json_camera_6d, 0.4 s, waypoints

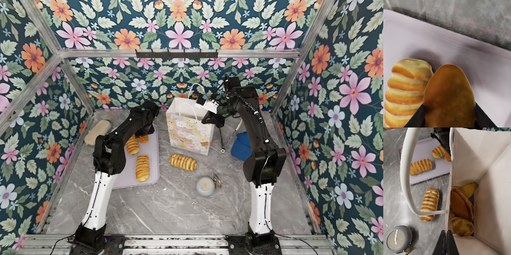R 56 -27 826, -68 36 64, 20 -75 63, 2. L -279 34 1060, -36 34 87, 85 -26 45, 51. Camera 893, 0 -63 -78
{"right": {"position": [0.056, -0.027, 0.826], "rotation": [-0.702, -0.558, -0.443, 0.198, -0.750, 0.631], "gripper": 0.002}, "left": {"position": [-0.279, 0.034, 1.060], "rotation": [-0.383, -0.903, 0.196, 0.853, -0.264, 0.451], "gripper": 0.051}}

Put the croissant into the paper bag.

{"right": {"position": [0.056, -0.027, 0.826], "rotation": [-0.702, -0.559, -0.442, 0.199, -0.749, 0.632], "gripper": 0.000}, "left": {"position": [-0.275, 0.025, 1.050], "rotation": [-0.368, -0.904, 0.217, 0.872, -0.254, 0.419], "gripper": 0.009}}
